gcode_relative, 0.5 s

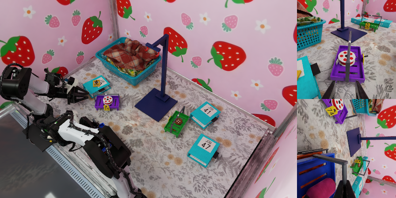R 114 25 174, 83 10 -55, 56 -15 82, 6. L 236 273 87, 68 -70 -21, -71 -70 1, 30. Camera -173 -534 1025, 49 43 -76, 65 -76 -1

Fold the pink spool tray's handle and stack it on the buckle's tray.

T1 G91 G1 X0.0 Y2.0 Z-12.2 A-2.2 B-0.1 C0.0 S0.0
T2 G91 G1 X0.0 Y0.0 Z0.0 A0.0 B0.0 C0.0 S29.9
